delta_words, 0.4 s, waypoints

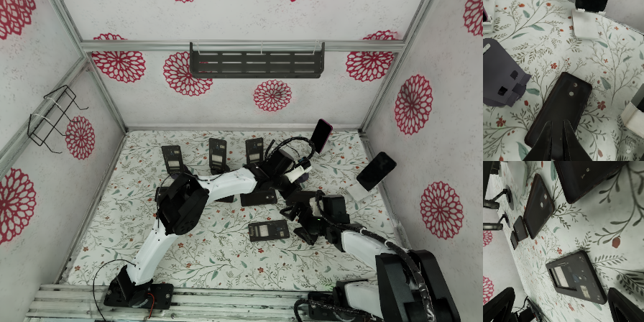R 151 809 384, -64 63 43, 53 77 -35, 92. L 188 784 506, 69 69 23, 40 -11 -91, 11. Camera 867, -2 78 63, 100 2 0

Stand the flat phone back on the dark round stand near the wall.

R right 5 up 7 away 5 tipnear 9 cw 12 tipright 4 open 1 L left 59 down 32 away 22 tipaway 1 ccw 9 tipleft 10 close 1
